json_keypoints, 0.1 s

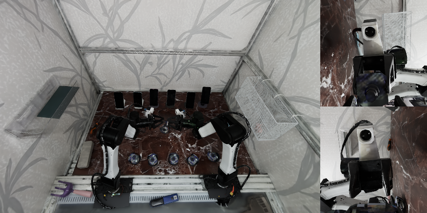R 337 -20 126, 16 99 -3, -2 -3 -100, 43. L 343 28 132, 13 -99 -1, -7 -2 100, 46. Camera -122 76 854, 63 -5 -78, -4 -100 3
{"right": {"points": [317.6, -138.1, 129.7, 337.4, -18.8, 157.3, 335.8, -20.6, 94.6]}, "left": {"points": [327.7, 146.5, 132.8, 341.2, 27.0, 164.5, 345.5, 28.1, 99.0]}}

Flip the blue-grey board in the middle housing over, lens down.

{"right": {"points": [317.9, -136.8, 149.8, 343.7, -16.3, 153.7, 337.3, -26.6, 97.8]}, "left": {"points": [315.4, 150.9, 132.2, 326.4, 26.1, 171.8, 347.1, 40.8, 68.1]}}
